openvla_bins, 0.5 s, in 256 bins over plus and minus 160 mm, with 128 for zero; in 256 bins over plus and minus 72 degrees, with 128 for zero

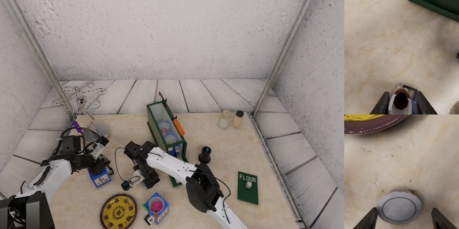R -120 306 862, -9 69 72, -62 -61 50, 73. L -308 210 843, 38 17 91, 79 45 -41, 35. Camera 863, 2 -69 -72

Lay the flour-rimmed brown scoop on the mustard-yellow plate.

132 119 116 128 128 127 200 128 128 128 128 128 128 0
